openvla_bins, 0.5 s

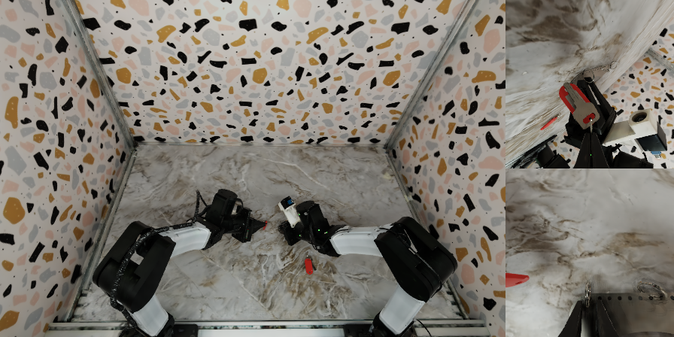R 109 202 949, -48 4 88, 81 -37 45, 14. L 29 180 881, 77 12 62, 19 -98 -4, 2. Camera 875, 2 -64 -77

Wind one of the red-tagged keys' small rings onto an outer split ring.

128 129 128 130 128 128 1 128 128 128 128 128 128 0
